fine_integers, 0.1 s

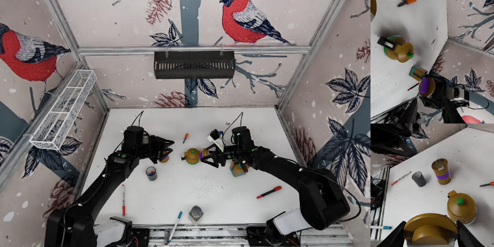R 295 -40 161, 15 89 -43, 88 -32 -34, 62. L 309 113 215, 46 -76 -46, 47 -23 85, 34. Camera -119 49 883, 64 0 -77, -1 -100 -1
29459,-4014,16050,-18565,-10287,-8344,6152,30891,11303,21494,18787,8304,1589,3427

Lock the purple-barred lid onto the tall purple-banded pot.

31566,-1137,19329,-16749,-8496,-9590,5086,31454,8247,21966,17736,8519,1163,3332
